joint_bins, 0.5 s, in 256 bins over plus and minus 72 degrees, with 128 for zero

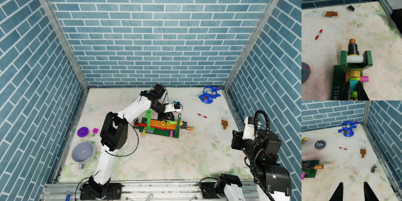R joints -10 28 54 -57 1 1, 186 -342 291, 84 -16 -53, -19 -98 0, 32. L joints -35 126 112 -53 44 56, 348 -77 161, -17 -73 -67, -98 19 4, 12. Camera -126 62 903, 64 -1 -77, -1 -100 1

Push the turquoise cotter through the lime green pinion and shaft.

128 128 128 128 128 128 85 128 128 122 134 128 128 0
